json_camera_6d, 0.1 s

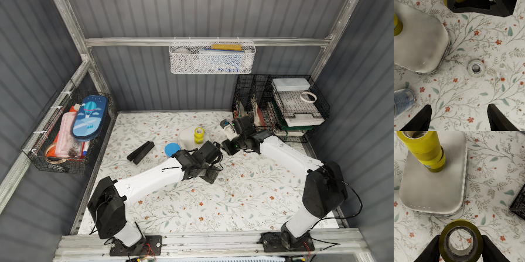R 142 67 900, -34 15 93, 81 -46 37, 46. L 47 165 814, 29 23 93, 81 46 -36, 69. Camera 889, 0 -63 -77
{"right": {"position": [0.142, 0.067, 0.900], "rotation": [-0.482, -0.876, -0.033, 0.808, -0.459, 0.369], "gripper": 0.046}, "left": {"position": [0.047, 0.165, 0.814], "rotation": [0.506, -0.861, 0.053, 0.813, 0.456, -0.363], "gripper": 0.069}}

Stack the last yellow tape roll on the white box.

{"right": {"position": [0.120, 0.034, 0.904], "rotation": [-0.497, -0.867, -0.028, 0.800, -0.470, 0.372], "gripper": 0.000}, "left": {"position": [0.065, 0.198, 0.815], "rotation": [0.524, -0.852, 0.020, 0.790, 0.477, -0.384], "gripper": 0.070}}
